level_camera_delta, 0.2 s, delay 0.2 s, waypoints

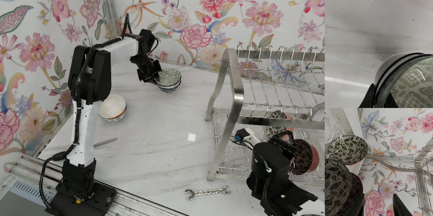R 339 521 319, 66 13 74, 6 -99 11, 41. L -41 629 691, 34 92 18, 91 -37 18, 15. Camera 717, -2 76 65, 100 2 0

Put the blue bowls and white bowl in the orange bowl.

R504479495499501497501 L504484502505501496485
